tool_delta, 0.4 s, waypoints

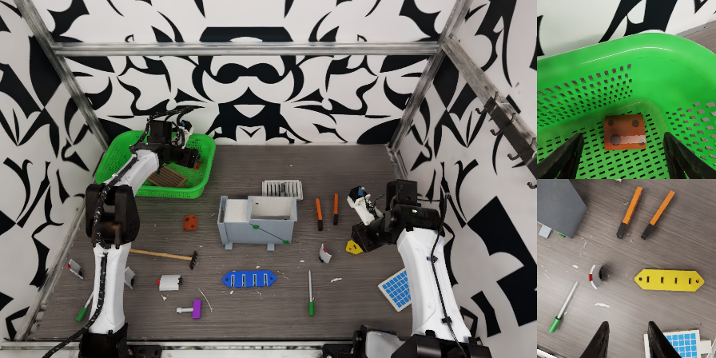R 248 709 371, -18 91 38, 90 0 43, 32. L -279 813 747, 26 72 64, 92 1 -39, 71. Camera 884, 1 79 62, 100 -1 0

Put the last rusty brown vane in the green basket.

R500500500500500500499 L492530423485477523501
